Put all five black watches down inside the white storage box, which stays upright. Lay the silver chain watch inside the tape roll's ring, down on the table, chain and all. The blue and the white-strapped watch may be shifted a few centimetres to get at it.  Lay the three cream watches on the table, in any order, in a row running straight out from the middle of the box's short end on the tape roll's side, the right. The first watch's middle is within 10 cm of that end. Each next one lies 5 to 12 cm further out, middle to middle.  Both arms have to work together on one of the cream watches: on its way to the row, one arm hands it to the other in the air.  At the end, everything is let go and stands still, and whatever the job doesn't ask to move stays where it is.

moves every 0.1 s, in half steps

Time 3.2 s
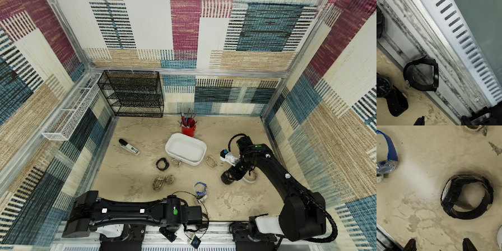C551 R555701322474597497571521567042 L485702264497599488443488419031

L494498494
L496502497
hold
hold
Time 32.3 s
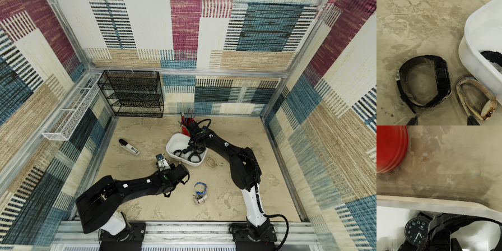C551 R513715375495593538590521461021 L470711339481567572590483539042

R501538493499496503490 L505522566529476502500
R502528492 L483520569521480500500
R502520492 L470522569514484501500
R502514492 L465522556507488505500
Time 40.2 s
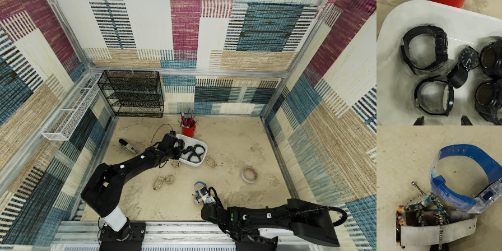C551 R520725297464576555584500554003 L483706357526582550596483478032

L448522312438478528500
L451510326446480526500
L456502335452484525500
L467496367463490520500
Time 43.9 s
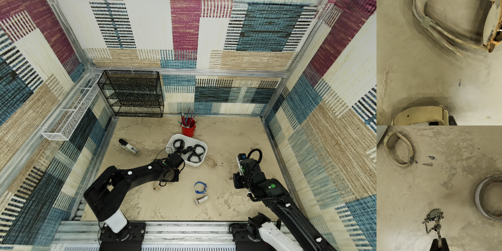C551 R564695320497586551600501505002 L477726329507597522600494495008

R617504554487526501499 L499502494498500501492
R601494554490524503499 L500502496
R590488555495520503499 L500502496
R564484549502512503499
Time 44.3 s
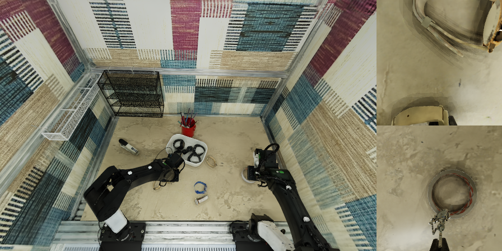C551 R585698325509591540599498484002 L477726329507597522600494495008

R549482546505508504499
R522482536507502505499
R505482529507498505499
R496482525509494504499
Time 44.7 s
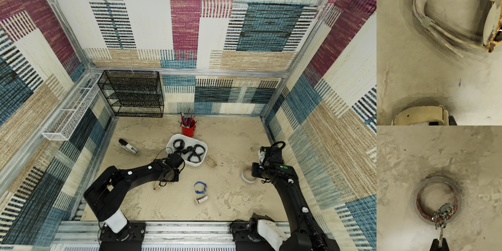C551 R590698327511592539598497479002 L477726329507597522600494495008

R495482524507494505499
R495482524507494505499
R495482524507496505499
R496486518506498503499
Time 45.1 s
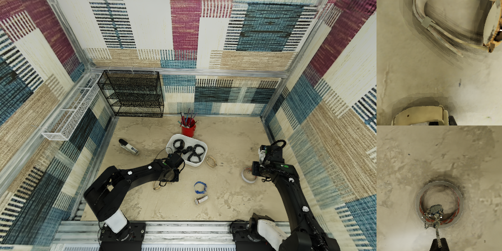C551 R590697329509591540598499481002 L477726329507597522600494495008

R497494511
R498498505
hold
hold
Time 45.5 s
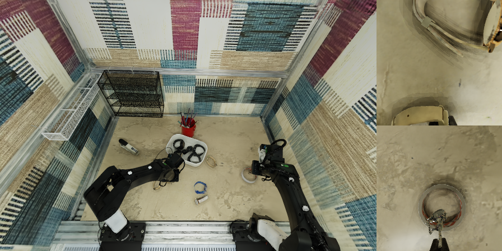C551 R589696330508590542598500481002 L477726329507597522600494495009

hold
hold
hold
hold
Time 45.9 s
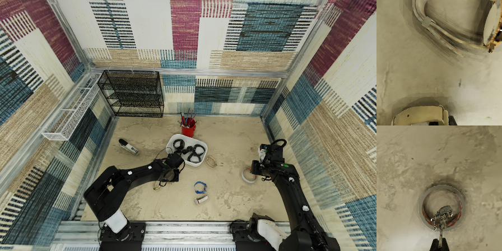C551 R589696330508590542598500481002 L477726329507597522600494495009

hold
hold
hold
hold
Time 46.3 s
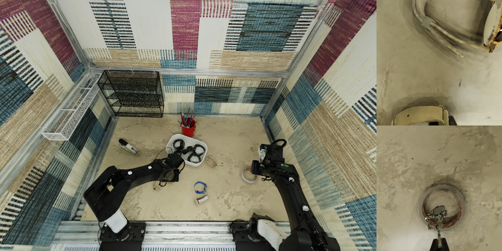C551 R589696330508590542598500481002 L477726329507597522600494495009

hold
hold
hold
hold
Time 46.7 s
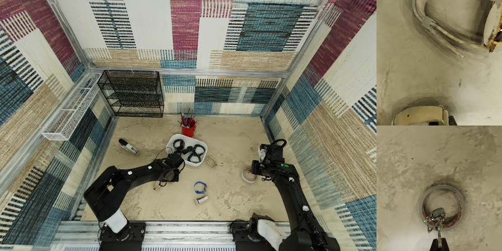C551 R589696330508590542598500481002 L477726329507597522600494495009

hold
hold
hold
hold
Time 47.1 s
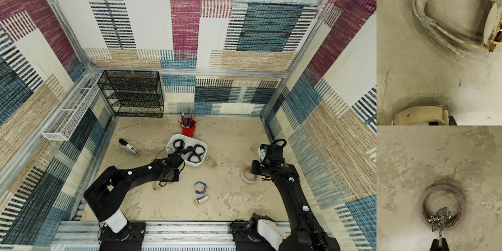C551 R589696330508590542598500481002 L477726329507597522600494495008

hold
hold
hold
hold
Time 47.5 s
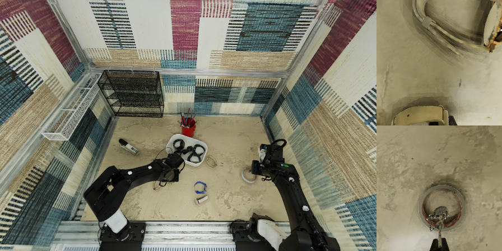C551 R589696330508590542598500481002 L477726329507597522600494495008

hold
hold
hold
hold
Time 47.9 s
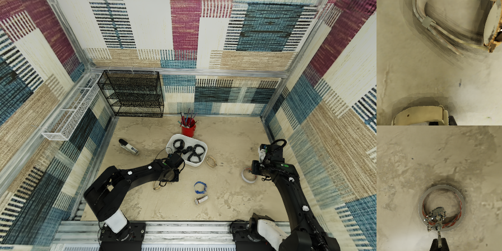C551 R589696330508590542598500481002 L477726329507597522600494495008

hold
hold
hold
hold
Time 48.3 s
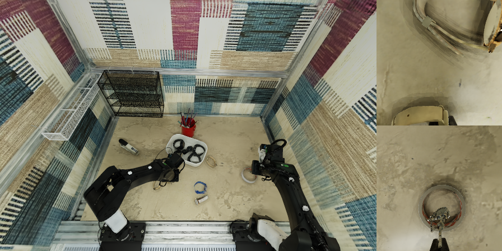C551 R589696330508590542598500481002 L477726329507597522600494495008

hold
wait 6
R507514512506500499499 L498474492496502500492
R514530524512502498499 L498446488493502499492
R513554523512502498499 L540386523513504474492
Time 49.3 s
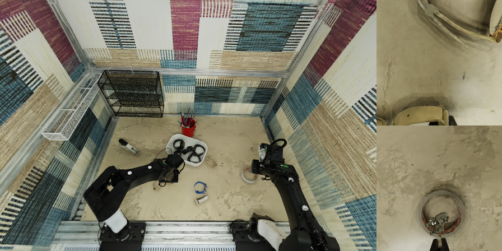C551 R590696332508589545598500481002 L476726327506598519600495495008

R509574511506502499499 L591328568538506445492
R506580506 L625314597562508418492
R506578506 L634324601571510406492
R505576504502502499499 L618348581571514406492
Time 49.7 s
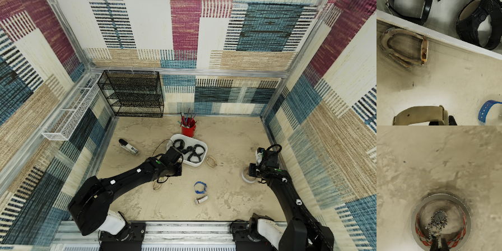C551 R590709333509588546598500481002 L488708333534588534594468489008

R503578496 L602358564570518408492
R503570496 L590336551576520407492
R502558499 L584300545585522402492
R501554493498500501499 L569268526593526400492
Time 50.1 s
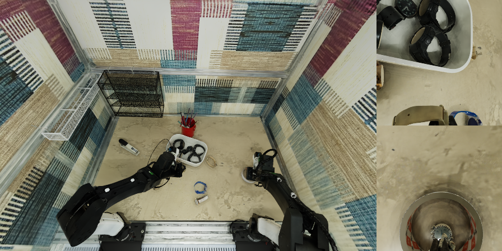C551 R590718333509589545598500481002 L496701335563563546577443473008

R498558485494500501499 L554252507598528400492
R496546481492500502499 L531264485594526409492
R499532482 L512278468589524418492
R500516488 L503312469575518433492
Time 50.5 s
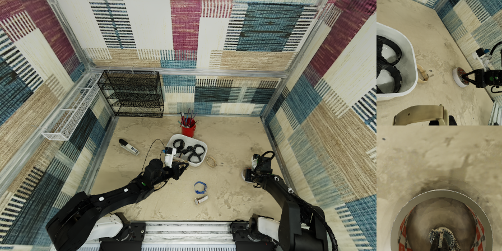C551 R590723332508590543598500481002 L499685331583525550552432448008

R500514488 L497338474561514445492
R499516487 L499362487550510458492
R498516485 L499380494541506466492
R498516485496502500514 L501390497535502472492
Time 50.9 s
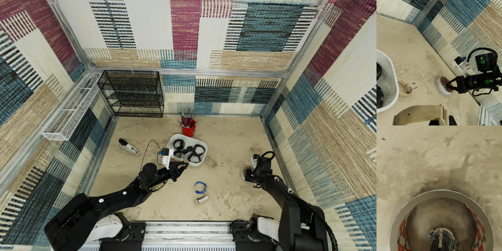C551 R590724331508590543598500481003 L499679329587510548542434438008

R500512488496502500513 L499402498530502476492
R502506495498500501510 L499408498527500478492
L499410498527500478492
L500416500525500479492
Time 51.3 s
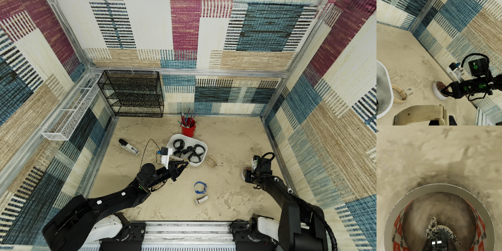C551 R590725330509590542598500480014 L499674329587504548539435435008

L501432502521500484492
R493490479489500501500 L502452503516500487492
R490478457480500504500 L502466503511500491492
R492440470486500503500 L501478502506500494492
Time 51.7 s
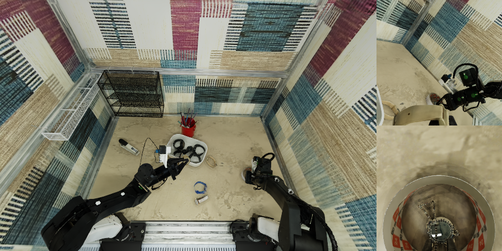C551 R590725328508592539598500480014 L499668329587496548535438430008

R496402493496500500500 L501494502
R502392515508500498500
R502400520510498497500 L501506502
R500442504 L501506502
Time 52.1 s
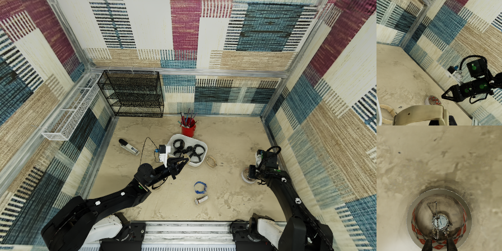C551 R590709331509590543598500480014 L499666329587494548534438429008

R497470495 L501506502
R498486492 L501506502
R497486495 L501506502
R500484500 L500506500
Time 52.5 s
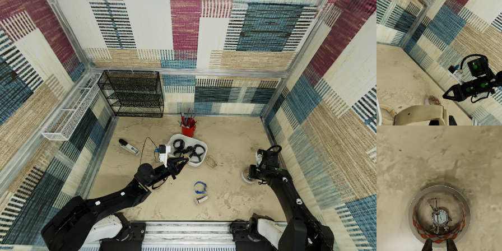C551 R590708330508591541598500480014 L499666329587493548534438429008

R499482503 L500506500
R500482504 L500508500
R500486504 L500506500
R499492503 L500506500
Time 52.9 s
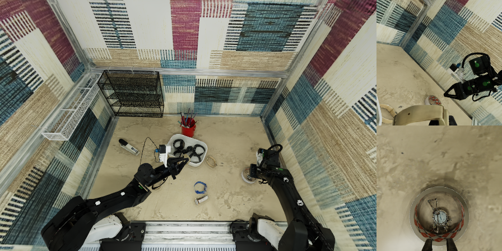C551 R590706330508590542598500480014 L499666329587494548535438430008

R500498500 L500504500
hold
hold
hold
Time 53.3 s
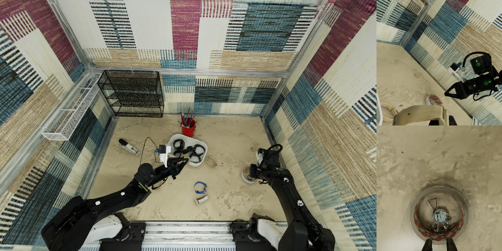C551 R590706330508590542598500480014 L499667329587495548535438430008

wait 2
R453498494491502528509
R407494485479506557509
R371480494470506578519
R348476498463504589515
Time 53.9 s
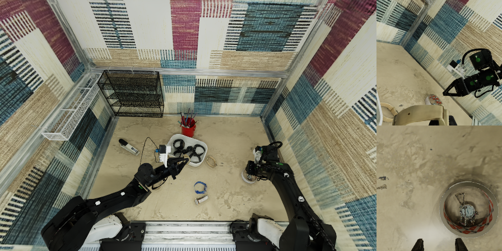C551 R579702332489592537596520480033 L499667329587495548535438430008

R342466496453504593518
R342458492449506593511
R347448484440508590510
R350440478437510588505
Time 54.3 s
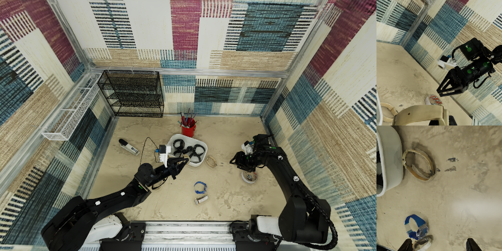C551 R558695335452585519581552473050 L499667329587495548535438430008

R357432477429510583500
R363424476424510581500
R374418479419510577510
R381414479415510573510
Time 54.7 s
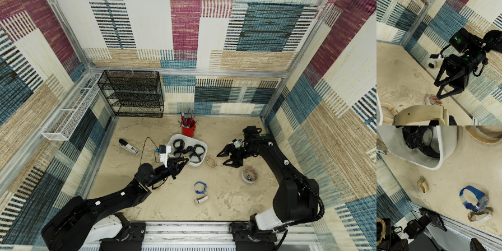C551 R538684336424565499558567454058 L499667329587495548535438430008

R386412497414512571518
R390408513414514568513
R385422520423510559519
R381436521431504550513
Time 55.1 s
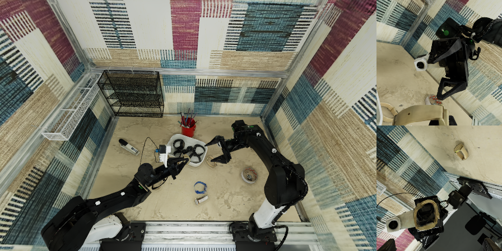C551 R521672339409539485538562431082 L499667329587495548535438430008

R395464488444498536509
R412484462456494524500
R450498464468496516500
R478492478478498510500
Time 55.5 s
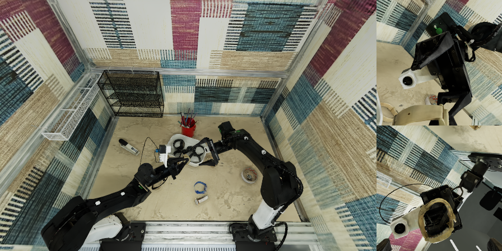C551 R508671335407526476535551421087 L499667329587495548535438430008

R494484494490500510500
R499486494493500508500
R499488494493500508500
R501490493492500507500
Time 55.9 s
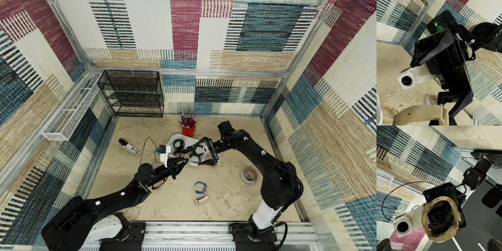C551 R507670335406524476534551421087 L499667329587495548535438430008

R501494490494500506500
R502498492
R502500495
hold
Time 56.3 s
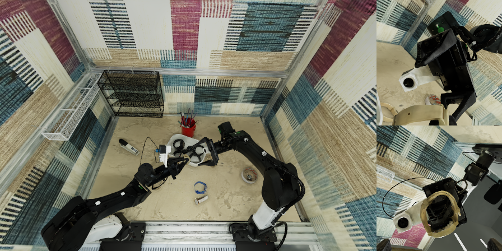C551 R507669334406521475533549419087 L499667329587495548535438430008

hold
hold
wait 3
R478502510502502499500
R456502515504506500500
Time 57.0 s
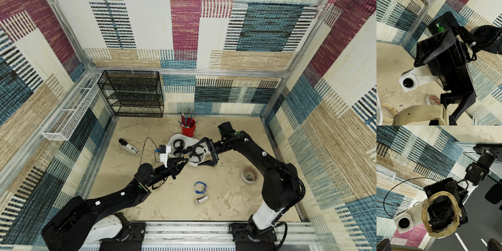C551 R506669334405521476532549419087 L499667329587495548535438430008

R442508507504504500500
R435510495
R445512492505500497500
R455514493503500496500
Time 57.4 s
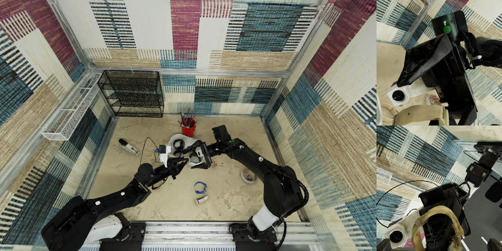C551 R499671331406520474533548419087 L499667329587495548535438430008

R471508502
R482508505505504497500
R489508509505504497500
R490508508505504497500
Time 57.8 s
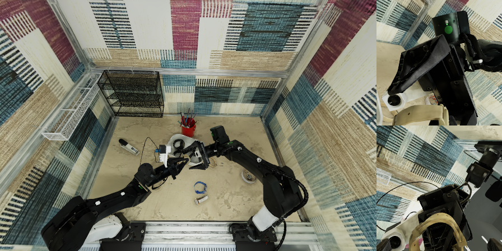C551 R497671330406520474533548418087 L499667329587495548535438430008

R490506508505504497500
R491506505505504497500
R493506504505502497460
R495502503503502498460
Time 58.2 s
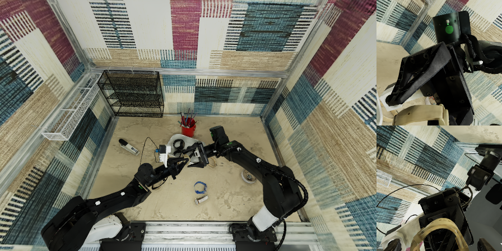C551 R496672331406521475532548419060 L499667329587495548535438430008

R497500504502500499460
R499498503502500499460
R499498503502500499460
R499498503502500499460
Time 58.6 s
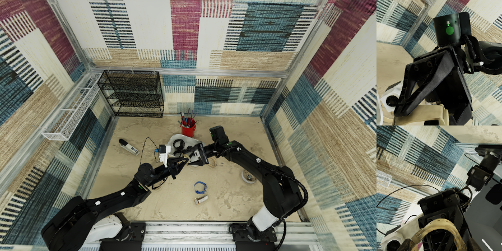C551 R496672331406521475532548419050 L499667329587494549535438430008

hold
hold
hold
hold
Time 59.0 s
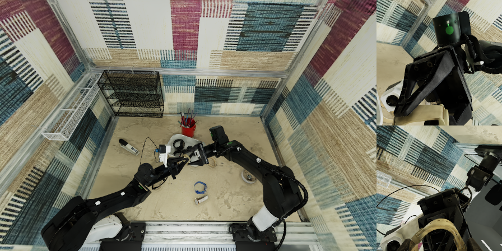C551 R496672331406522475533549419050 L499666329587494549535438430008

hold
hold
hold
L500504500500500500518
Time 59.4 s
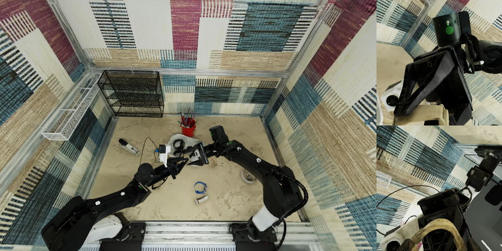C551 R496672331406522475533549419050 L499666329587494549535438430008

L500502500500500500518
L500502500500500500515
hold
hold
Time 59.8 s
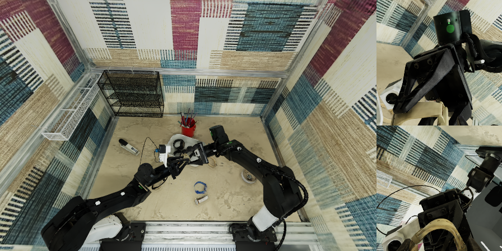C551 R496671331406522476532550419050 L499666329587494549535438430025

hold
L476536495487498510500
R501504497 L450568489476496518500
R534532511505504481490 L415572511467478523500
R566562525515510462490 L391562535462462526500
